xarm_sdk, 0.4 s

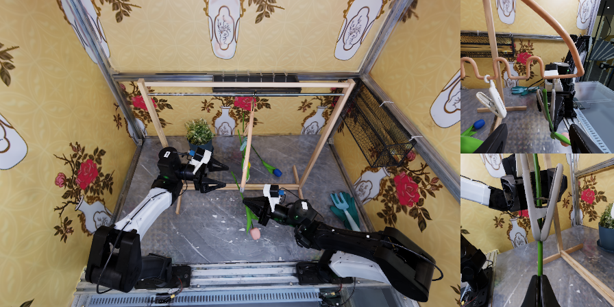R 195 -8 238, 37 93 8, 92 -35 -20, 3. L 244 72 327, -15 -99 0, -99 15 5, 65. Camera -129 62 894, 64 -2 -77, -2 -100 1
right.set_servo_cartesian([194.6, -8.1, 238.2, -68.8, -77.7, -42.3])
right.set_gripper_position(32)
left.set_servo_cartesian([244.1, 72.3, 327.0, 85.4, -87.1, -4.3])
left.set_gripper_position(604)

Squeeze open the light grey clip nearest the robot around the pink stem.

right.set_servo_cartesian([194.6, -8.1, 238.1, -69.0, -77.7, -42.1])
right.set_gripper_position(0)
left.set_servo_cartesian([244.4, 72.3, 326.7, 85.8, -87.2, -4.7])
left.set_gripper_position(616)
